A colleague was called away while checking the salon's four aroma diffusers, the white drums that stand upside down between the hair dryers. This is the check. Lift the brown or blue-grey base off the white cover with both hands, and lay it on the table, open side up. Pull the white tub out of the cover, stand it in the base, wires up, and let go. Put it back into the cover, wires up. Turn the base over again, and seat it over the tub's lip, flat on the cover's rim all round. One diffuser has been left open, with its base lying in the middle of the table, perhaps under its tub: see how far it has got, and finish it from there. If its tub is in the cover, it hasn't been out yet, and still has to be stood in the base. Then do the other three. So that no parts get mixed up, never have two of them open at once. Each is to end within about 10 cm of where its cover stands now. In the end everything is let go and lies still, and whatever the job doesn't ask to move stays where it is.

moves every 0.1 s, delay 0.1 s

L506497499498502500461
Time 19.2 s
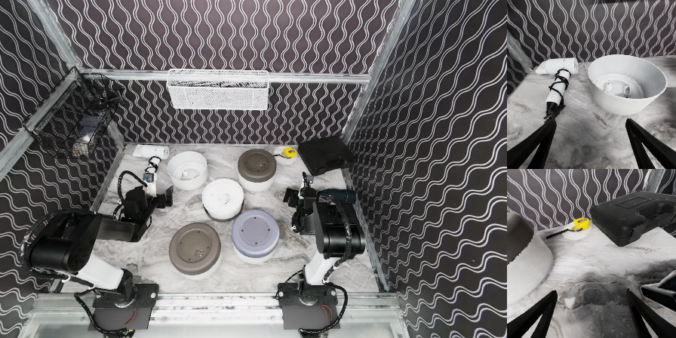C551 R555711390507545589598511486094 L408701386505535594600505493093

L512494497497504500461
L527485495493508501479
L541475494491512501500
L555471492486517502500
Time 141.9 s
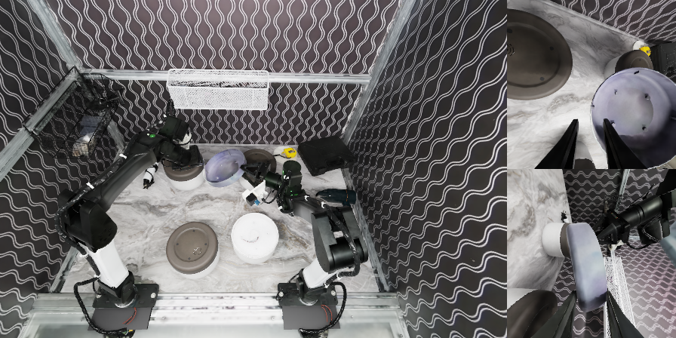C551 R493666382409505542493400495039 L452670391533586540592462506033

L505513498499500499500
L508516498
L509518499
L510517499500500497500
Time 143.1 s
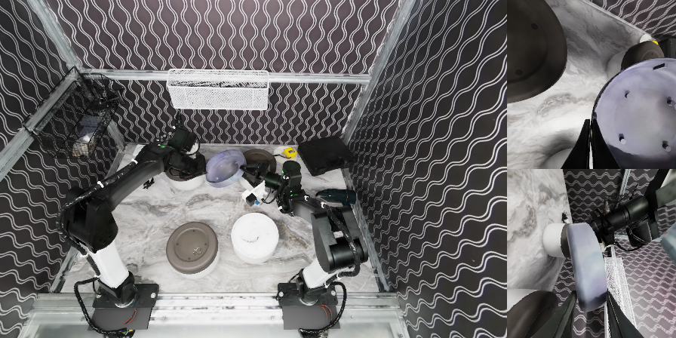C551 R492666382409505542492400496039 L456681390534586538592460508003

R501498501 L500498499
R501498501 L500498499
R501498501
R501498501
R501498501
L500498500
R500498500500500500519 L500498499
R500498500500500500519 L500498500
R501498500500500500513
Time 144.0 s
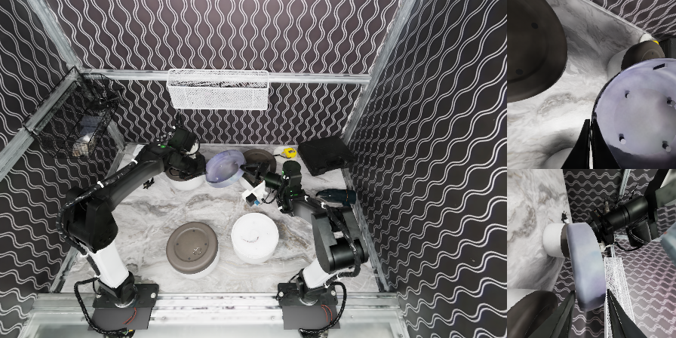C551 R493665381409504542493400495057 L456682389533587537592462508003

R503502500 L502496503
R510498496 L502496504
R517495492 L502496504
R524493487498499500500 L501497503
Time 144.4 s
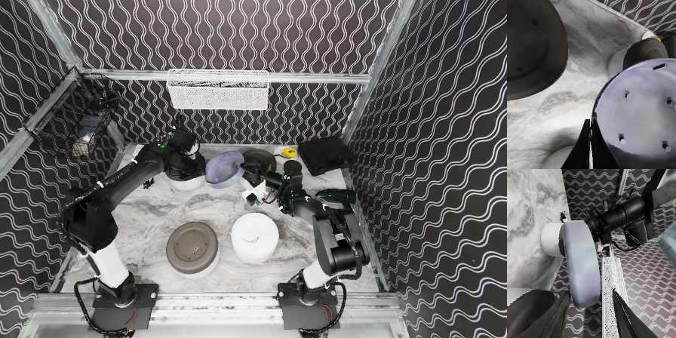C551 R494664381410504542493400494057 L456681389533587537592461508003

R527496482495499500500 L501499501502500501498
R522508479484501502500 L498500495502500506498
R517518477473503503500 L496502490503499511498
R509529474459507506500 L494503483503499517498
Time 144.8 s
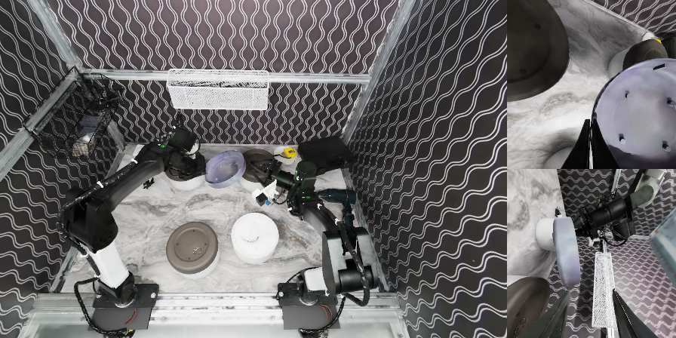C551 R502656376411501545495400493057 L455681389531587538593464507003

R506536474449512509500 L489503477504499522498
R505545473438518510500 L485508475505499524498
R504552471430522510500 L480511476507498525498
R505558468424526509500 L479518480508498520498
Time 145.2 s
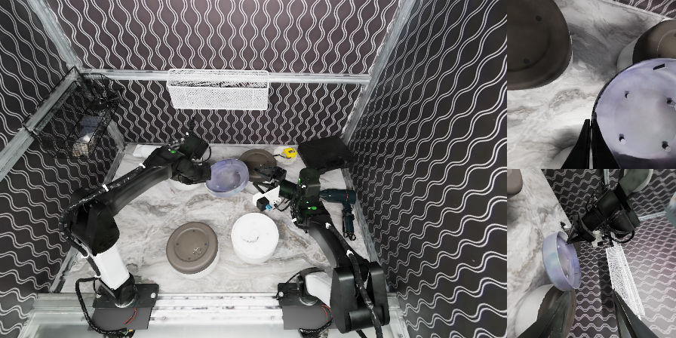C551 R504658367415511551505405530057 L457685383515590540598482504003

R507563465420530507500 L481522487509498515498
R509563463422534504500 L486525496510497507498
R511559461425536500500 L493525504512497501498
R514557459431538494500 L498523508513498497498
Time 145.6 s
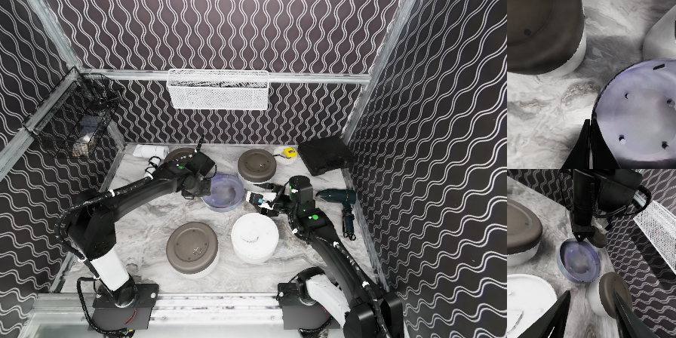C551 R503669356425540553525444579057 L452697377500591542600499503003

R516555458437538489500 L502519510513498495498
R517551459446537485500 L504510510512499494498
R519549460454535482500 L505503510511499494498
R520543465464531480500 L504497508509499495498
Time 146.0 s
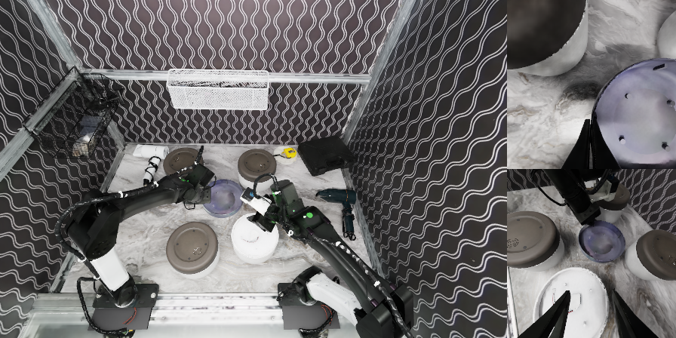C551 R503679344443571541549489586057 L451706378501588547600497503003

R519535470472527480500 L502494506507499497498
R517526479481521483500 L500493503505498498498
R515520484487516486500 L498495501504498499498
R513514491492511490500 L497495500503498500498
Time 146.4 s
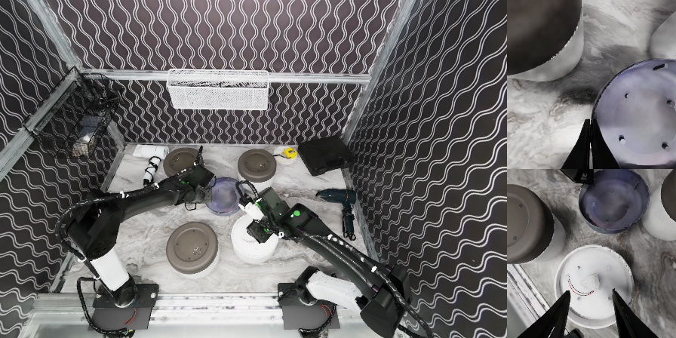C551 R505687336463588531566501575057 L453707380504586551600494503003

R510509495494506493500 L497496499503499500498
R507507497495503494500 L497496499
R505506497496501495500 L498495499
R504506497497501495500 L499494501
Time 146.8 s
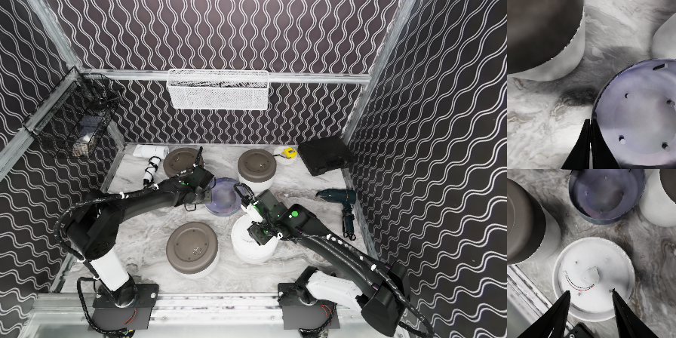C551 R507689334468590530571502570057 L452707379503586552600494503003

R504506498497500495500 L500496501
R503505498497500496500
R502503498498499497500
R501502498
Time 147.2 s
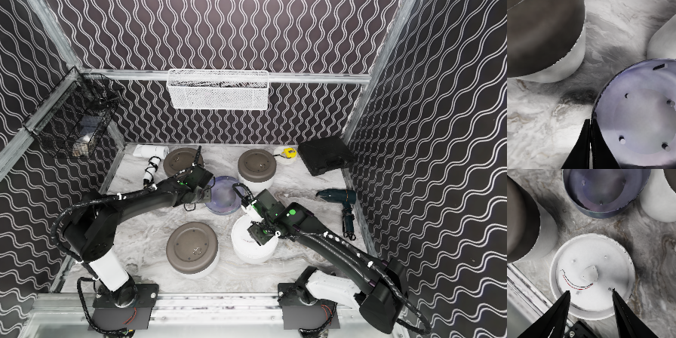C551 R508690334472592528572501570057 L452705380504584553600494503003

R501501499
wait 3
R499501501501503501500 L500504499
R498503501501506501500 L499508499499500501498
R497506502501514502500 L498515498498500502498
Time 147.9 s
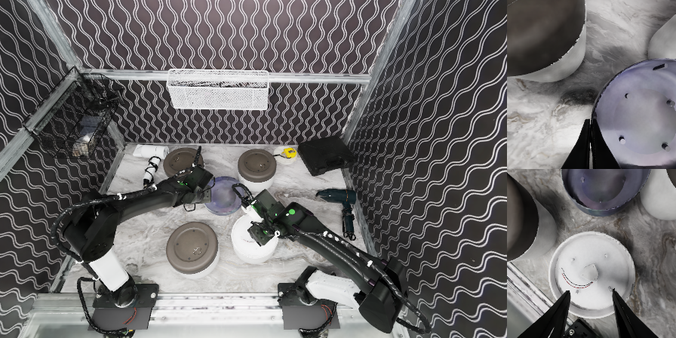C551 R508690334473592528572500569057 L452706379503585553600494503003

R496509504502522504500 L498521498497500504498
R495513506503529506500 L497528497497500505498
R496516507504533508500 L497534497496500506498
R497516509505534509500 L496534496495500506498
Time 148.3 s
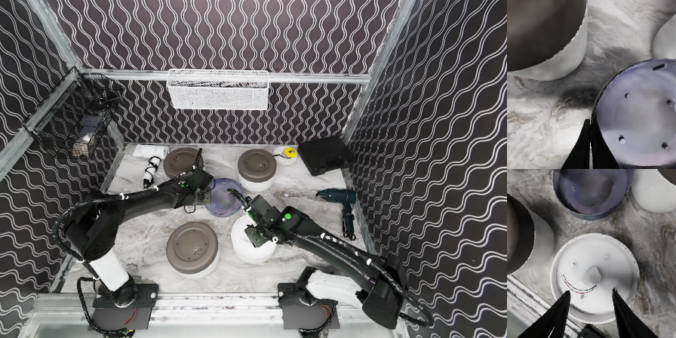C551 R506692333475591534582501557057 L451709379502585553600495503003

R497515511505534510500 L496528498496500505498
R499514511504528507500 L498518500498500503498
R500515509503522504500 L499513500498500503498
R502517507501515500500 L499511500498500503532
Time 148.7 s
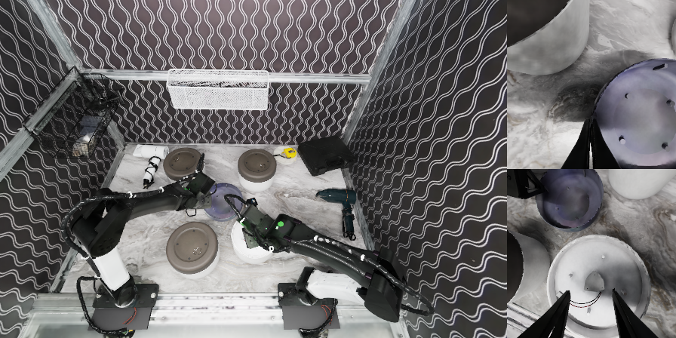C551 R505696335481588543595505531057 L451714378500586551600498504003

R503519504500510497500 L499512499498500503532
R504519503499506496500 L498506499497500503521
R504518502498504495500 L497501497497500504500
R504515502499503496500 L496484497496500504500
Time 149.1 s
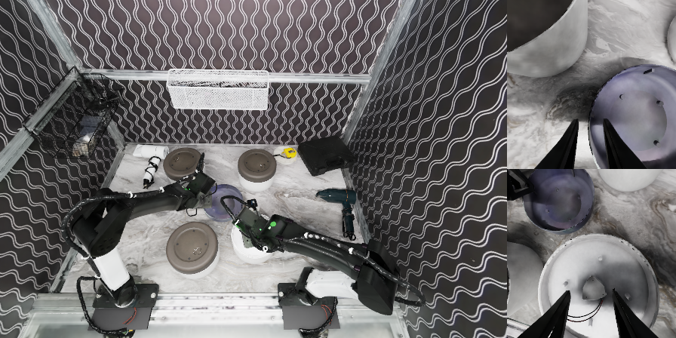C551 R505700335486590542597503526057 L451714378500586552600497504033

R504513502499503496500 L497466498497500503500
R504508502500503498500 L497456498497500503500
R504506501501503499500 L495452495498500502500
R504504501 L493468493497500503500
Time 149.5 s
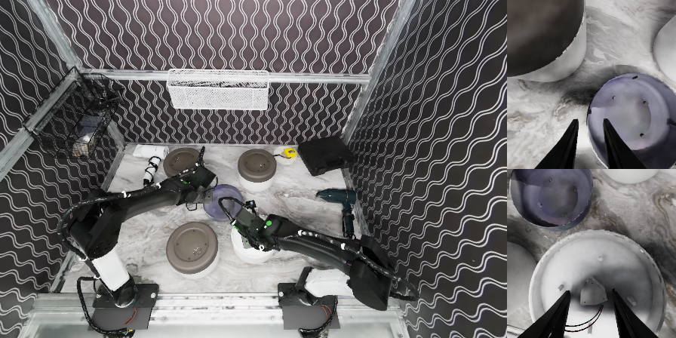C551 R505703335489591540597500525057 L452704380500585552600497504033

R504504502 L491486491495500504500
R504504501 L491500490494500505500
R504505501 L493503492495500504500
R504504501 L495501495497500503500
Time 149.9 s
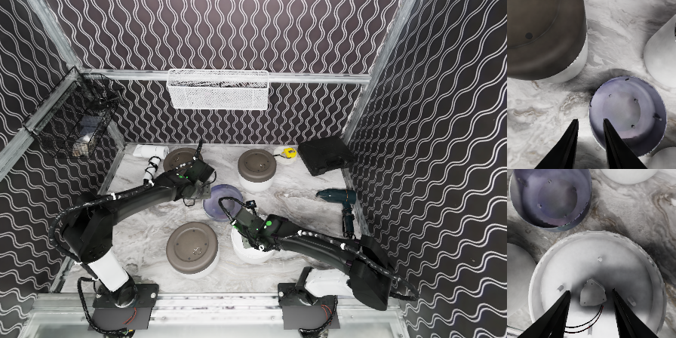C551 R505703335490591541597500524057 L452698379500586551600498504033

R503503501 L496500497497500503500
L497499498
L498499499
L498502499
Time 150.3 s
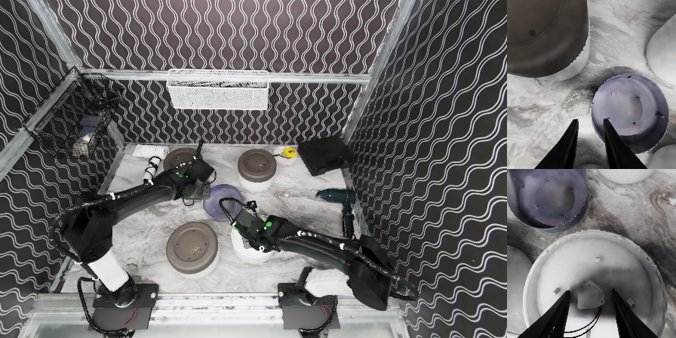C551 R505704336490590542597500523057 L451698378498587550600500504033

L498503499
L499503500
R501500499 L500503500
R501500499 L500502500
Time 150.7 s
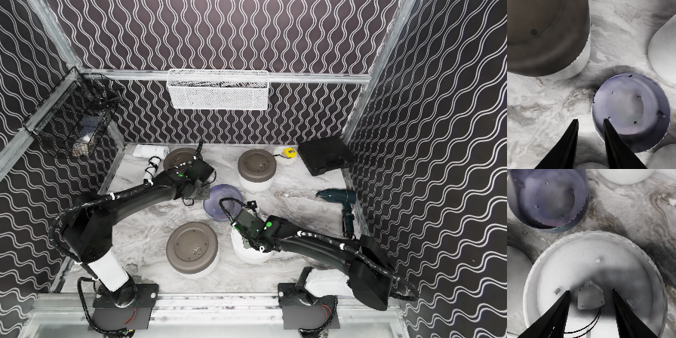C551 R505704336490590542597500523057 L451698378498587549600501504033

L500502500
L500503501
L500502500
L501502500
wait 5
R501500499499500499466 L493497500500501499500
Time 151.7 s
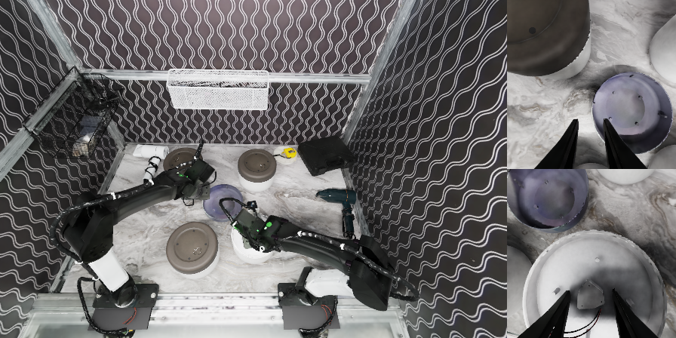C551 R506704336490590542597500523057 L451698378497587549600501504033

R501500499499500499466 L486494500500503499500
R500500499499500500483 L471486497499505499500
R500500500500499500488 L458477495499507498500
R500492499500499500488 L447466493500510497500
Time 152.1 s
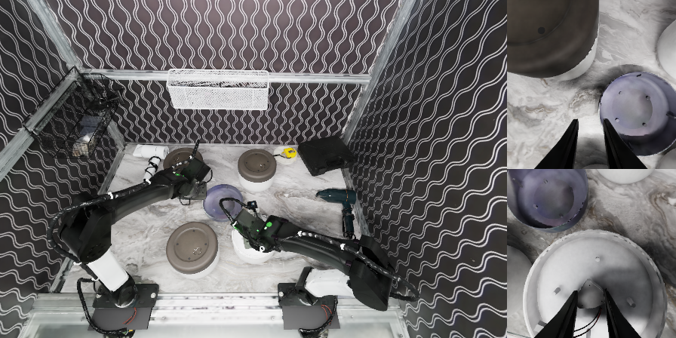C551 R506704336490590542597500523036 L443697379497588548600502503033

R499485499500499500488 L443463490500512497500
R499468500 L443467487500513499500
R497453502 L446472485500514500500
R494441503502500503490 L455479485499513500500
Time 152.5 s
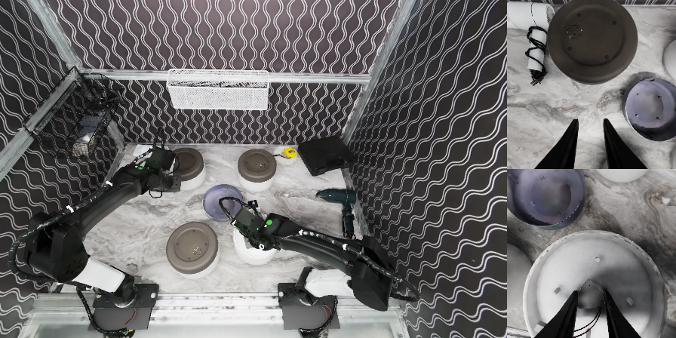C551 R507698335493591540597497523036 L422685379500586551600500499033

R496439502501500503490 L463482485500513500500
R500449500 L481489487499511499500
R502459498 L494493489500510498500
R501477499 L503496491500508498500
